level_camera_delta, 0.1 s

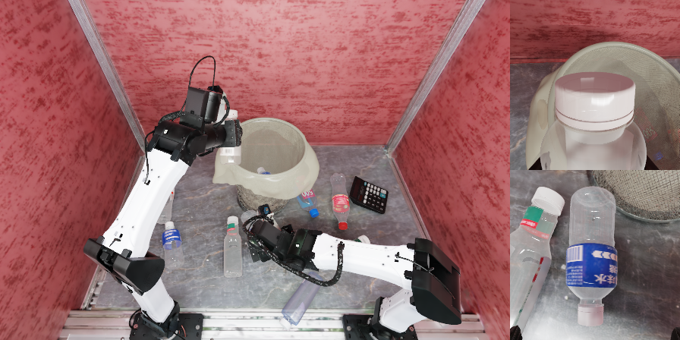R 40 755 336, -23 80 56, 93 0 38, 89. L -67 485 526, 30 60 74, 95 -24 -20, 55. Camera 880, 0 78 63, 100 0 0

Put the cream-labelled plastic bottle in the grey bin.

R501507492499500499501 L533481524513505497459
